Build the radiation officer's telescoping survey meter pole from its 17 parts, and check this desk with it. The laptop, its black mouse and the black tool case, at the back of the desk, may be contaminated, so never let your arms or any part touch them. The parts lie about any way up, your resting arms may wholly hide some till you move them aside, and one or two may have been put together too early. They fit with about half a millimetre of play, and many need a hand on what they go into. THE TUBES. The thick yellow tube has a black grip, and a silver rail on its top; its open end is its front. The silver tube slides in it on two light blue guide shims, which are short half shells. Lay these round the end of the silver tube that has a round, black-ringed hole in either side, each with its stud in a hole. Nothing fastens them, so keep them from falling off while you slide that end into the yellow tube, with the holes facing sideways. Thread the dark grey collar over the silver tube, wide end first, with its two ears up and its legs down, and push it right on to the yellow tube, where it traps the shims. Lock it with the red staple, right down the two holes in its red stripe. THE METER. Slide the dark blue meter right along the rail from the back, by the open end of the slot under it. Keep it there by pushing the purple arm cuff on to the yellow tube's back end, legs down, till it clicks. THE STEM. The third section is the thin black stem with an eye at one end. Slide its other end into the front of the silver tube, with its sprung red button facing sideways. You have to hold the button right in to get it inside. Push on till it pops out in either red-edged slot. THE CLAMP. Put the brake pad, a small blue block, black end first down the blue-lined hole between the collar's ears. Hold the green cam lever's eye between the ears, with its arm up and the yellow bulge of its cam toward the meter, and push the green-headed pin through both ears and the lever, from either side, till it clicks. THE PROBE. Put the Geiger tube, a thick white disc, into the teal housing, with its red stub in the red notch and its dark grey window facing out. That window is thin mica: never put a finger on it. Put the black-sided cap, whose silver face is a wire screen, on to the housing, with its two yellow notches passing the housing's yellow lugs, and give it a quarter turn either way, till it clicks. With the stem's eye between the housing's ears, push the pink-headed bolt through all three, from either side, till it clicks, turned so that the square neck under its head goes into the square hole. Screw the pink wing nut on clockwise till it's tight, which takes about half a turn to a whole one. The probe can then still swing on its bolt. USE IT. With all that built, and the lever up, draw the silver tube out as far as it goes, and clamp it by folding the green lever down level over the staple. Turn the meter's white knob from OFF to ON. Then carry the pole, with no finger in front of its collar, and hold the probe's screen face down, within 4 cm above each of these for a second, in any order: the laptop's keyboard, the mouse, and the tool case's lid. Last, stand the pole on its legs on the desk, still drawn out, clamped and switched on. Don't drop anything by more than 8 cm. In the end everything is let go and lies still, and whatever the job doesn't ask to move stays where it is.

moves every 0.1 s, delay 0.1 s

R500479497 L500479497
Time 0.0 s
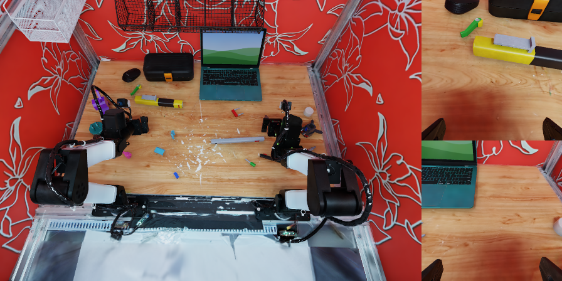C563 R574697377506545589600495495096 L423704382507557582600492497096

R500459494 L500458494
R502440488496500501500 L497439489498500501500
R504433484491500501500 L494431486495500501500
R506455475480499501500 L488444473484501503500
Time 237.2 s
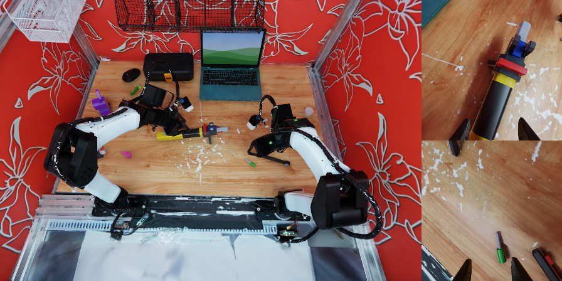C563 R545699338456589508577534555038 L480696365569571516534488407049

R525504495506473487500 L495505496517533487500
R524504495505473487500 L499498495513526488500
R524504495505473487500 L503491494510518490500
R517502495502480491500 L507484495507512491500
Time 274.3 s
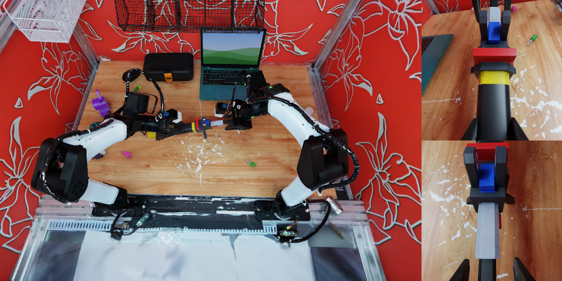C563 R517683362441580505492489599042 L479686358587547513505519402033

L493511501496496505490
L493511501496496505490
L494517505497494512490
L495523508499492518490
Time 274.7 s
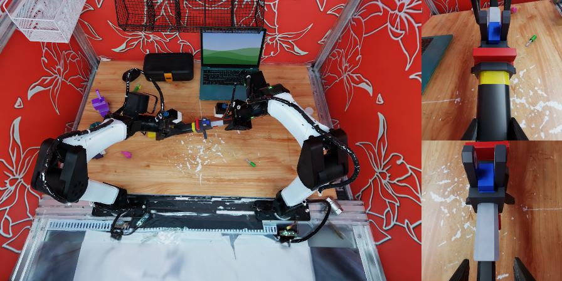C563 R517683362441580504492489599043 L479686358587548513505518402033

L497526512499492522490
L498526515499493523490
R506491500 L500525517494497513490
R513483500 L501525517489501504490
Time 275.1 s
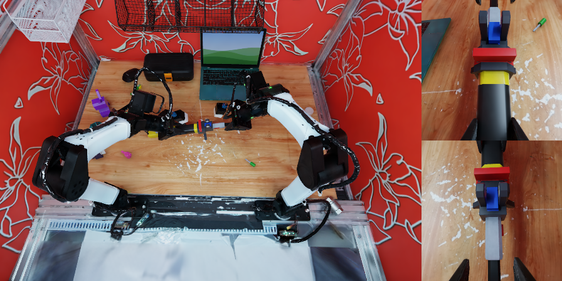C563 R517683362441580504492489599043 L481690360579560516505519402033

R517477499 L501524513486503498490
R518473501 L502520509487504494490
R516475500 L502513504489505492490
R511483498 L503507500493505493490
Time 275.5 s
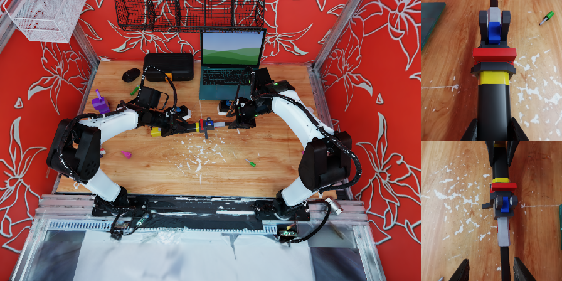C563 R521679362441581505493489599043 L481696364579561508505507400033

R507490498 L502508499496504496490
R504493499 L501510498497503497490
R503493501 L500513498498502498490
R503492502 L500516499
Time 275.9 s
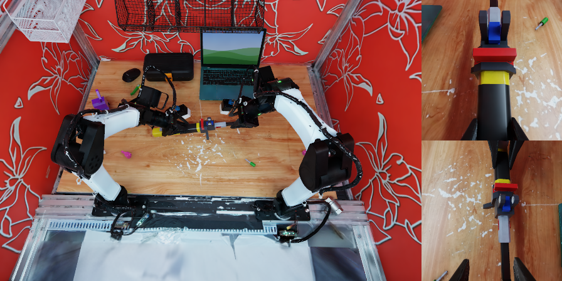C563 R522677361441581504492490599043 L482697364581558505503504400033

R503492503 L499518498
R502494502 L498521496497501500490
R502497501 L497522494496501500490
L497519493495501500490
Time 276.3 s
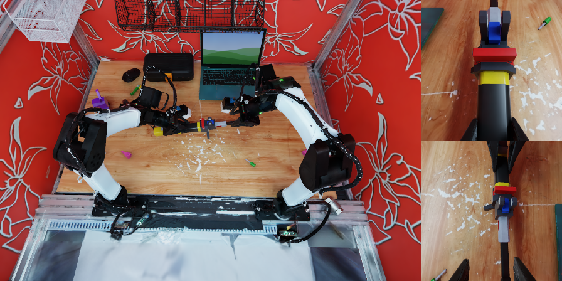C563 R523675361441580504492489599043 L483698366582557506503506400033

L497516494496501500490
L497514494496501500490
L497514494496501500490
L497514493495501501490
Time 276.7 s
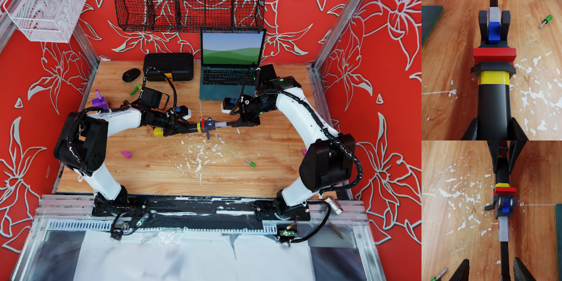C563 R523675361441580504491489599043 L483700366582557505503506400033

L497513493496501501490
L497508495
L498503497
hold
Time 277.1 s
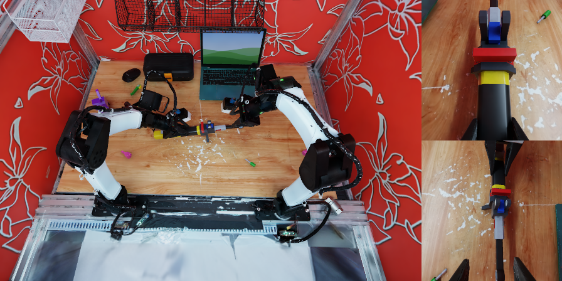C563 R523675361441580504491489599043 L482703364581558503502503400033

hold
hold
hold
hold
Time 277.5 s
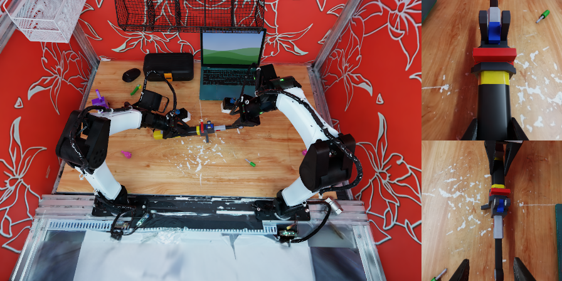C563 R523675361441580504491489599043 L482703364582558503502503400033

hold
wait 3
L501502502
L500505503
L500506503
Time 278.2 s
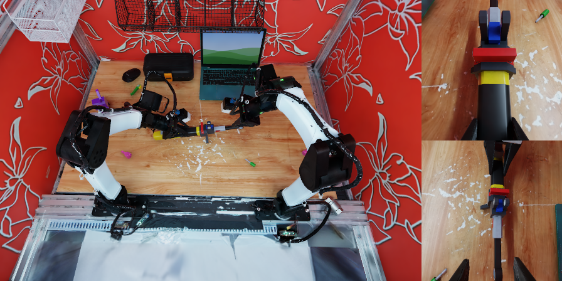C563 R523675361441580504491489599043 L482704364581558502502501400033

L500506505
L500505506503499499490
L500504506504499499490
L500502505504500499490
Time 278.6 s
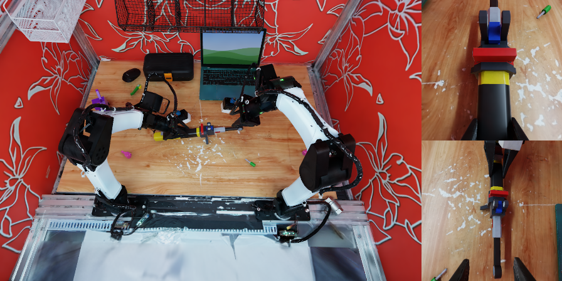C563 R523675361441580504491489599043 L482706364581559502502501400033

L500502503
L499502502
hold
hold
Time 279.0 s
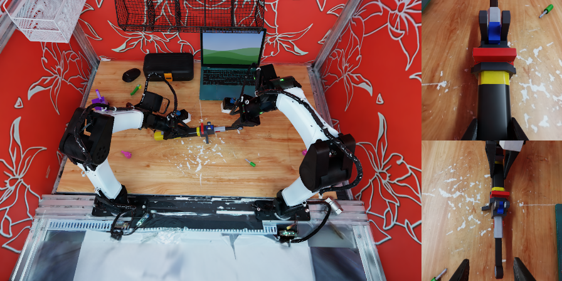C563 R523675361441580504491489599043 L482706365581558502502502400033

hold
hold
hold
hold
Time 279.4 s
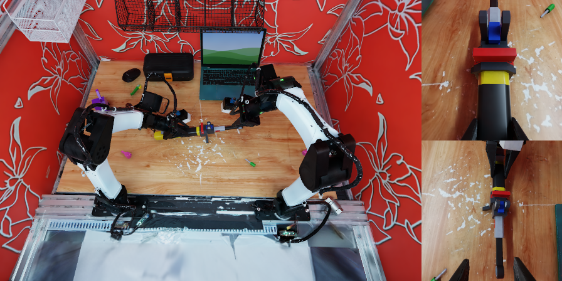C563 R523675361441580504491488599043 L482706365582558503502503400033

hold
hold
L500500499499500500514
L500500499499500500513
L500501499499499500510
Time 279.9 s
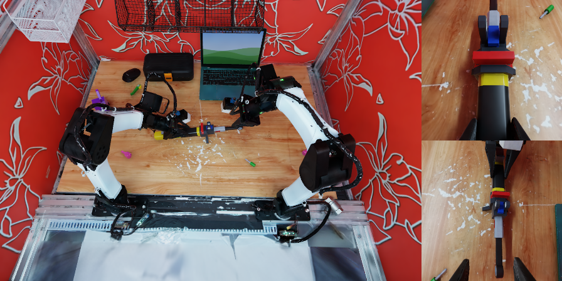C563 R523675361441580504491488599043 L482706365583556503501504400040

L497505500499498503500
L496506500498498504500
L496507499498498504500
L486492498498498504500
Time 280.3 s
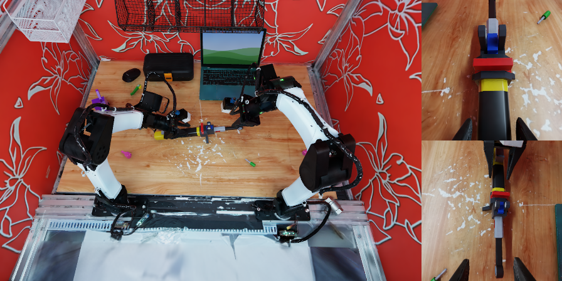C563 R523675361441580504491488599043 L483705365584555503500505400044

L476477498498498504500
L464473496498497508537
L460472495500497511537
L463482490498498513519
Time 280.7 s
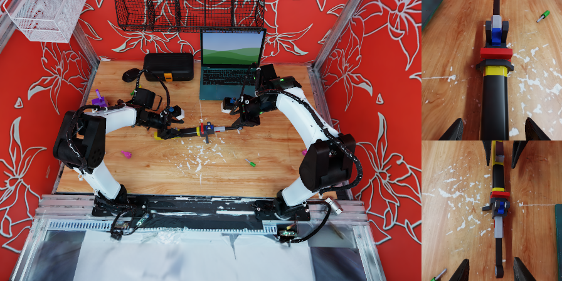C563 R523675361441580504491488599043 L475700366582558505504503400071

L460495484495498517500
L457502482493498520500
L458503484494498520500
L456502484494498521500
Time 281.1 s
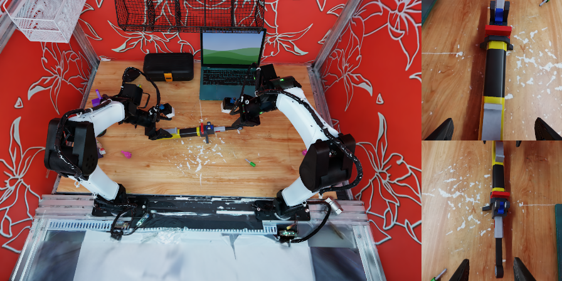C563 R523675361441580504491488599043 L463697364573568506508500400081

L454501484494498521500
L456501485495498520500
L455500484495498521500
L454500483494498521500
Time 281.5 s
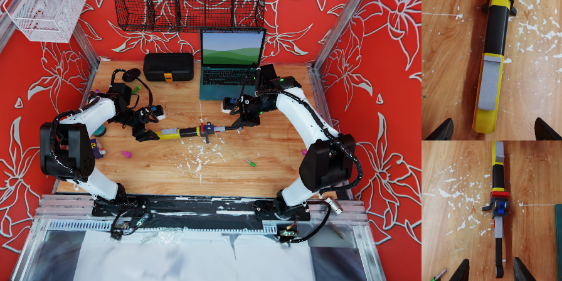C563 R523675361441580504491488599043 L450699362559580506513498401081

L456499484494499520500
L454499484494498521500
L453499483494499522500
L456498483494499521500
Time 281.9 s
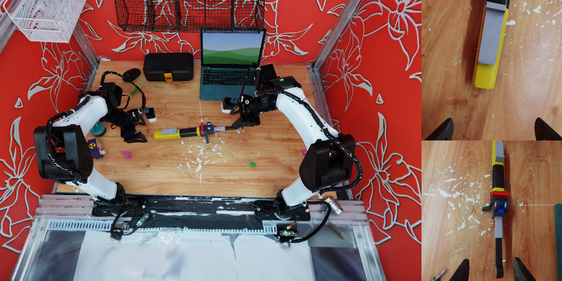C563 R523675361441580504491488599043 L436700359544590504518496402081

L454497484494498521500
L452497483494498521500
L454497484494498520500
L453496483494498521500
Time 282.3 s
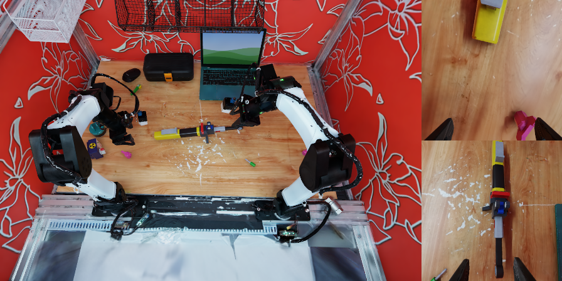C563 R523675361441580504491488599043 L422701356527596502523495403081

L452495484493499522500
L454494485494499521500
L452494484493498521500
L453495484493498521500
